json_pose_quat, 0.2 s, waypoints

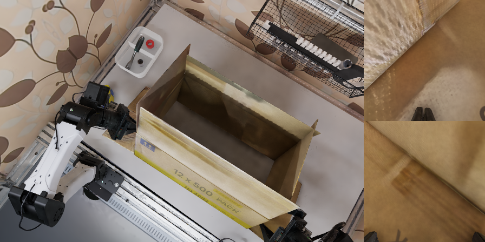R 210 -268 191, 26 67 -70, -94 0 -35, 91. L 216 232 193, 33 -68 -66, 89 -1 46, 0. Camera 157 21 1065, 17 12 -98, 54 -84 -1
{"right": {"position": [0.210, -0.268, 0.191], "rotation": [0.367, -0.694, 0.605, 0.134], "gripper": 0.091}, "left": {"position": [0.216, 0.232, 0.193], "rotation": [0.403, 0.703, 0.578, -0.093], "gripper": 0.000}}

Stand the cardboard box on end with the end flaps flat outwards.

{"right": {"position": [0.214, -0.254, 0.195], "rotation": [0.380, -0.694, 0.599, 0.121]}, "left": {"position": [0.214, 0.217, 0.193], "rotation": [0.402, 0.705, 0.575, -0.100]}}
